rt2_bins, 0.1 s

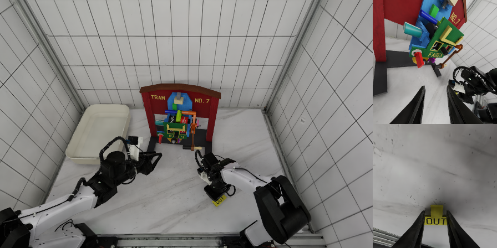R 198 -194 15, 0 0 -100, 63 -78 0, 37. L 294 58 197, 67 -70 -25, -51 -68 53, 40. Camera -120 -62 880, 64 0 -76, 0 -100 0

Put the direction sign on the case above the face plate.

0 128 128 127 128 128 128 150 128 128 128 128 128 128 143
